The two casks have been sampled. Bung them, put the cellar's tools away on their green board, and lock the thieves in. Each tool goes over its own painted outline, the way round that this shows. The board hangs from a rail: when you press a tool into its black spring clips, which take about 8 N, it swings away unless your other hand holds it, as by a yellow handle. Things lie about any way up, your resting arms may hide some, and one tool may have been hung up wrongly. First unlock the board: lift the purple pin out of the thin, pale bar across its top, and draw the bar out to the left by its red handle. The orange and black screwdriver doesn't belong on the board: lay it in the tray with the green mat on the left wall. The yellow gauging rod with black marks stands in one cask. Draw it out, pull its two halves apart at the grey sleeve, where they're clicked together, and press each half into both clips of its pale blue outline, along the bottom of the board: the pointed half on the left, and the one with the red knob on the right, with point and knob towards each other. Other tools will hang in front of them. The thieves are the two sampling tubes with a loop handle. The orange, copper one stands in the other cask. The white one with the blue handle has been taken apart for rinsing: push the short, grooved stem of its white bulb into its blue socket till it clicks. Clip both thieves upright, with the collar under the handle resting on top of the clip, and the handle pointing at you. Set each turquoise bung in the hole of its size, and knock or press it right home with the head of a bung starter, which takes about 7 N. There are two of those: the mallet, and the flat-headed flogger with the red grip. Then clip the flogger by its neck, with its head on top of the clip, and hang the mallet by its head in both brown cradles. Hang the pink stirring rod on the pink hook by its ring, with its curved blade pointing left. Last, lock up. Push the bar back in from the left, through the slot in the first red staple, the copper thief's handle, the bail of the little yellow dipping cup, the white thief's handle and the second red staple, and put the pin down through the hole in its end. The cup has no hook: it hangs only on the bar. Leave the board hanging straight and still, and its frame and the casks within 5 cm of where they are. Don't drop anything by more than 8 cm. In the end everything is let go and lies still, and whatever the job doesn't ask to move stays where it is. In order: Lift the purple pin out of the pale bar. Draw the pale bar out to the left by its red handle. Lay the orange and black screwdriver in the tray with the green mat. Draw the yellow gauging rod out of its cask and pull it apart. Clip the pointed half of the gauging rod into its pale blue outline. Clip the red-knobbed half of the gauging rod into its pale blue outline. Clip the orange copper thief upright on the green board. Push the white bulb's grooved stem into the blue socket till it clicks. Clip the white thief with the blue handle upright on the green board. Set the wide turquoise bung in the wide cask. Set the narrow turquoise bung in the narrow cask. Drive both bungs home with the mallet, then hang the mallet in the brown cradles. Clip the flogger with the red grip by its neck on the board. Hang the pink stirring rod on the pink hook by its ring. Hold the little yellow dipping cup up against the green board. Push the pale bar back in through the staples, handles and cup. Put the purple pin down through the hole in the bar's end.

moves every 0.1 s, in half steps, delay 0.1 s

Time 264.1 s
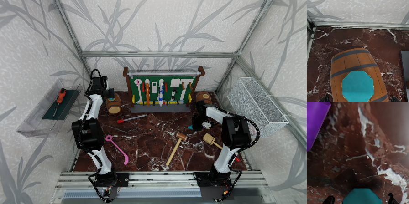C550 R578714367486599503483500401037 L420666410496569572600500505060

R498500502500500500464
R500500500500500500464
R500500500500500500464
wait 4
R498454516510500500490
R497408532518500502490
R497390532523496497490
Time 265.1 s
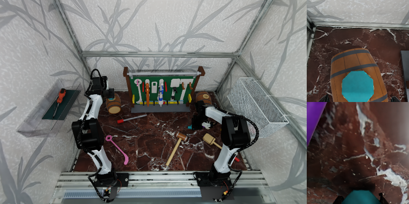C550 R578713367486599503483500401037 L420666410496569572600500505060

R499382524528490492490
R508416500526482483490
R518450486524478475490
R527460500528474467490
R531460515533472464490
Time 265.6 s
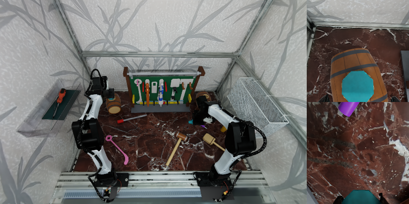C550 R577699369490598515491515401037 L420666410496569572600500505060

R534448541539470462490
R537442552543468463490
R539438554544468461490
R541436554542468458490
R541432554543468456490
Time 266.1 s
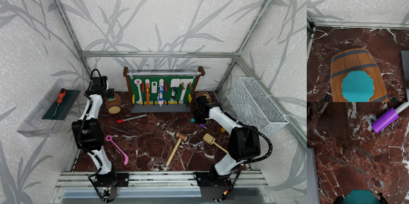C550 R581693374505594533515532406037 L420666410496569572600500505060

R541428556543468456490
R542424557543470454490
R544422559543470454490
R545422564542472452490
R547420566542472450490
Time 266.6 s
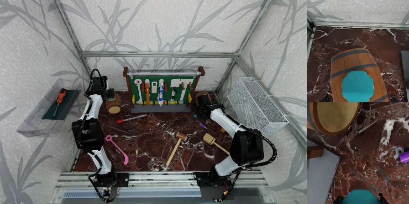C550 R586687381515586549539540417037 L420666410496569572600500505060

R545418580542474450490
R547414591540478452490
R544420584536486459490
R549420591534488459490
R554414596534488457490
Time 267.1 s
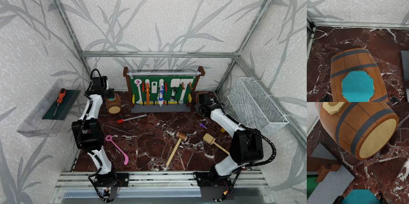C550 R590681392524573564563538432037 L420666410496569572600500505060

R550412587533490462490
R553406590531492462490
R552404594529494462490
R557402601530496460490
R564404599524498458490
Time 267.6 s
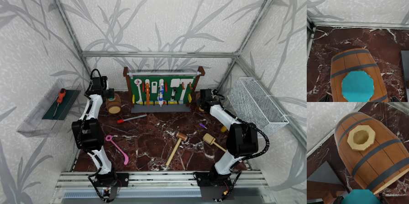C550 R596676405531564570575530440037 L420666410496569572600500505060

R567404593520500455490
R562406580519502461490
R558420569513504462490
R556434560509506461490
R548444544507506469490
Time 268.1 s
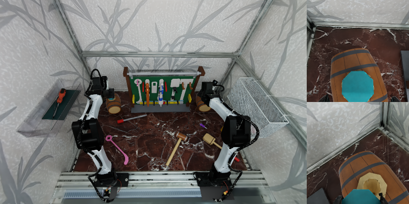C550 R603669421541555573582513444037 L420666410496569572600500505060

R543462528506508473490
R538470521506510475490
R535474518507510479490
R529474515509508486490
R526468512513508489490
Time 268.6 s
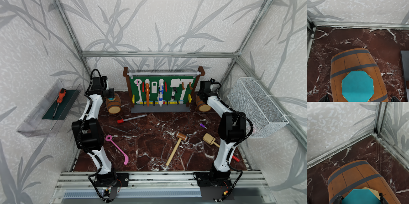C550 R606674423547555569583500444037 L420666410496569572600500505060

R523464509516508491490
R523470509516508493490
R521478507514506493490
R521482507512506494490
R521482507512506494490
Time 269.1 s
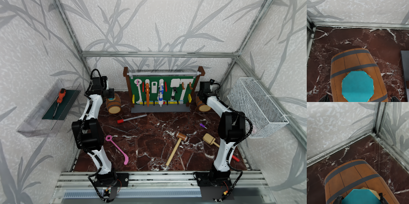C550 R607674424548554570583499444037 L420666410496569572600500505060

R520482504512506494490
R520480504512506494490
R520482504510506494490
R520482504507506495490
R520482504507506495490
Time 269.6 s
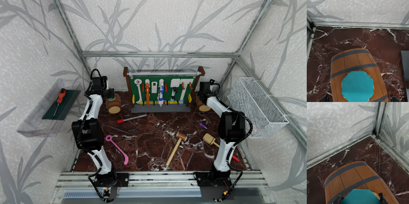C550 R607674424548553570582500443037 L420666410496569572600500505060

R520482502507506495490
R518482504507506495490
R516482504507504495490
R509484504507504497490
R505488503
R502492502
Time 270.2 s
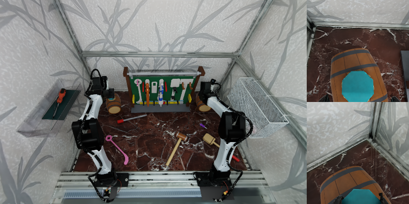C550 R609673424551550570581499441037 L419666410496569572600500505060

R500494502
R500496500
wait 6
R498502498
R497506495
R497510493
R495510493
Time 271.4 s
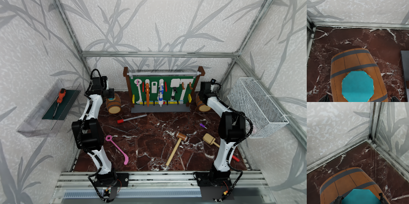C550 R609674424551550570581499441037 L419666410496569572600500505060

R495502495
R497494497
R496490499
R496490499
R496490499
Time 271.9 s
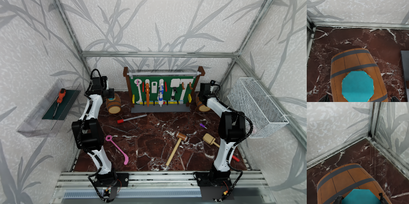C550 R609675423551550570581499441037 L419666410496569572600500505060

R496490499
R497492497
R497492497
R497492497
R496490499
R498490500
R498490498
R500494498
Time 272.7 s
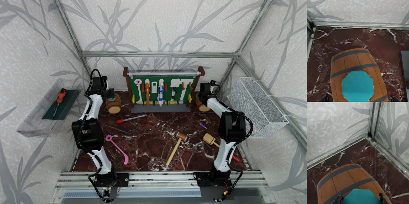C550 R609675423551550570581499441037 L419666410496569572600500505060

hold
hold
R500504500
R500504500
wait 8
R498504500
R496506501
R496508501
R498510500
R498514500
R498516500
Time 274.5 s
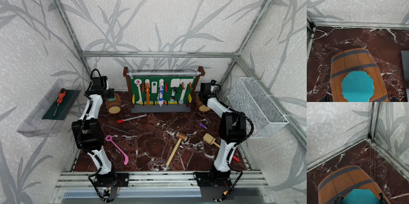C550 R609674423552549570580500441037 L419666410496569572600500505060

R498516502
R497514503
R497518503
R497522503
R499526504
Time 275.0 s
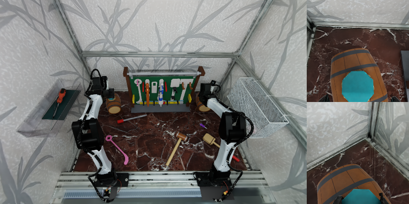C550 R609675423552549570580500440037 L419666410496569572600500505060

R500530502
R498532502
R500534502
R500532502
R500530502
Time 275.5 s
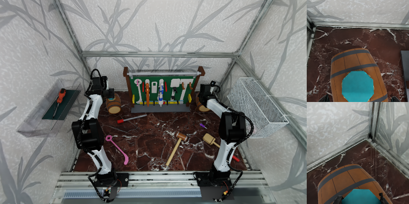C550 R609675423552548571580501441037 L419666410496569572600500505060

R500530502
R500530500494500501490
R500530500
R500530500
R498526500
R498516500
R500508498
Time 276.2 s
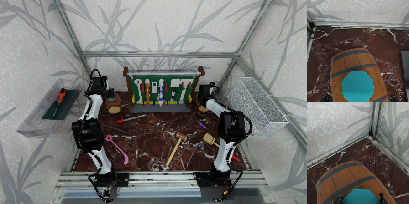C550 R609678423551549571581501441037 L419666410496569572600500505060

hold
hold
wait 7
R498502498498498500514 L520506486496506499485
R498502498498498500514 L539512474490512498485
R497472497502498498513 L557518458486516497492
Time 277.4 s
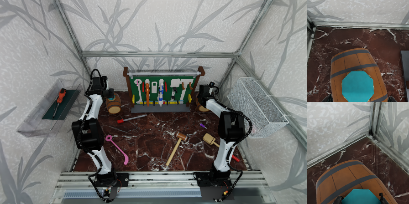C550 R609679423551550570581500441043 L420666410496570572600500505050

R494436501510498500500 L572518445486520497500
R491400504518498500500 L584510437486522497500
R495396505520500501500 L567498450493518496500
R491386502520500501500 L567498450493516496500
R488382497522500501500 L570508444491516496500
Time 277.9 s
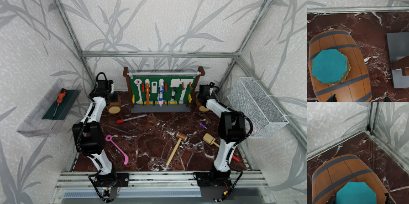C550 R609678421552552568581497441049 L430670403503574567600499497046

R486384491520500501500 L581516434486516497500
R486404491516500500500 L587516432487516495500
R488422491512500501500 L583514431487514495500
R489440493508502500500 L580516430487512495500
R493442496510502500500 L578518429487510495500
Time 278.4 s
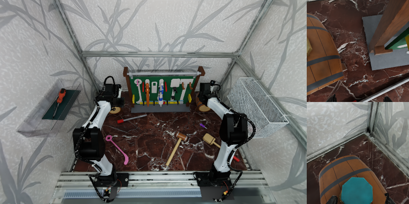C550 R607673418551554567581496442049 L445672393511578561599497486046

R495434503516502500500 L576518429486508497500
R498430508520502501500 L572518428486508497500
R498428510520502501500 L571518430488506497500
R498428510520502501500 L570520428486506497500
R497428512520502501500 L568520427486506497500
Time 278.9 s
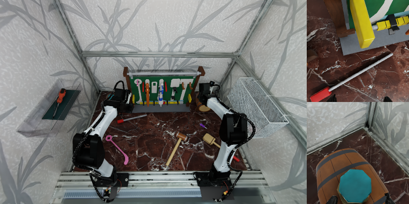C550 R606674417551556565581494442049 L461675382518581556597494478046

R498432510520500501500 L567520429486506499500
R498448508516500500500 L565520429486504499500
R501472506510500500500 L565520429486504499500
R501494506 L562522426486504499500
R499506506 L560522425486504499500
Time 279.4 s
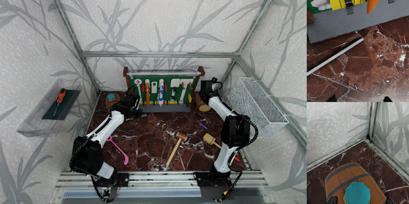C550 R606665418552550570581500441049 L478678370524584549595490470046

R499508504 L560520427486504499500
R499510504 L559520429486504499500
R499510504 L559520429485504501500
R500510502 L558522427485502501500
R500510502 L558522427485502501500
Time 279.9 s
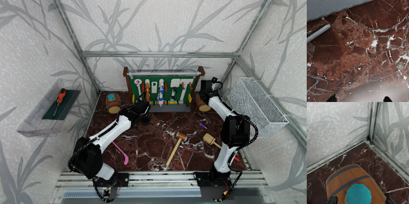C550 R606664418552549570581500441049 L492680360529585543592487464046

R500510502 L555526428485502503500
R498510502 L553528430485504503500
R500510502 L552532432485504505500
R500510502 L554536432482504506500
R498508502 L556538435482504506500
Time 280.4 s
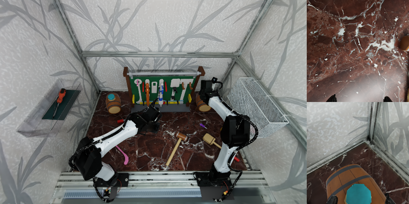C550 R606664418552549570581500441049 L506681348535586537589482458046

R498506502 L557536437482504506500
L561526440485504503500
L562520442487506503500
L564524445485508503500
L564528445485508503500
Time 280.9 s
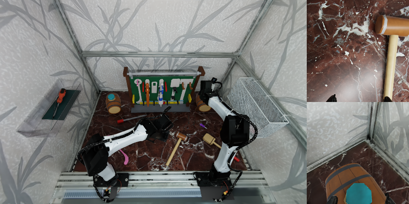C550 R606665419552550570581500441049 L521687335537589527586479453046

L559530448485510503500
L537522461487506501500
L533522471488508499500
L532524477488508499500
L536528477486510499500
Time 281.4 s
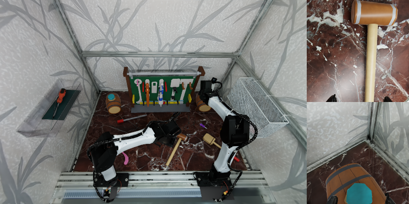C550 R606665419552550570581500441049 L529690329538590520583476450046

L532526477488510499500
L525524481490508500500
L520520486494506499500
L517522489496506499500
L515524489496506501500
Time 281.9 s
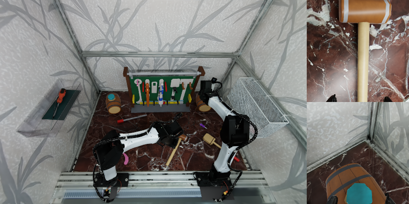C550 R606665419552550570581500441049 L534694328540590515581473448046

L511528488495504503500
L509532486495506505500
L507530485495506505500
L505524485495504503500
L503520486495504503500
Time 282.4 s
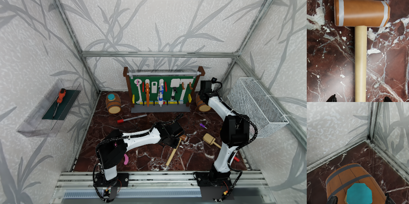C550 R606665419552550570581500441049 L535697329540590515581472448046

L499518485495504505500
L498518483495504505500
L498518483495504505500
L496520483495504505500
L495518485495504505500
L494516488497502505500
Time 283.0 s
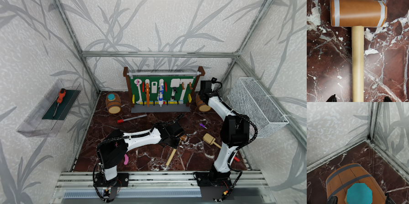C550 R606665419551550570581500441049 L536697328541590514580472447046

L493510494
L493508496
L494504499
L494504499
L496502499
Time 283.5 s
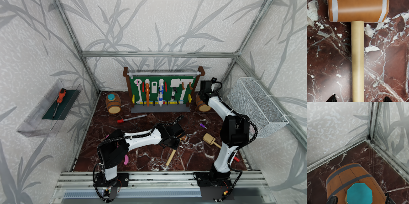C550 R606665419551550570581500441049 L536699327540591513580472447046

L496502499
hold
hold
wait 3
L508518502498502502500
L516538504
